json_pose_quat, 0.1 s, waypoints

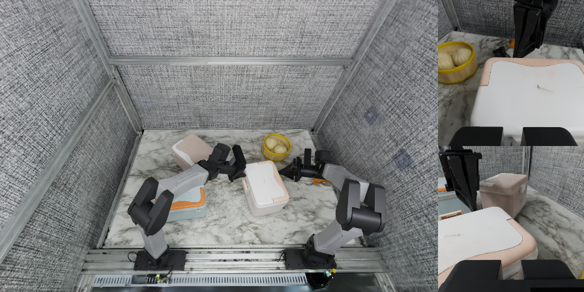R 343 -231 125, 32 92 -24, 94 -33 -1, 0. L 318 -51 146, 17 -87 -47, -98 -20 2, 0. Camera -121 66 900, 63 -1 -77, -1 -100 0
{"right": {"position": [0.343, -0.231, 0.125], "rotation": [0.358, -0.645, -0.453, -0.501], "gripper": 0.000}, "left": {"position": [0.318, -0.051, 0.146], "rotation": [0.330, 0.667, -0.539, 0.395], "gripper": 0.000}}

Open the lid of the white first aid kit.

{"right": {"position": [0.341, -0.227, 0.125], "rotation": [0.366, -0.642, -0.452, -0.500]}, "left": {"position": [0.311, -0.066, 0.171], "rotation": [0.339, 0.660, -0.541, 0.397]}}
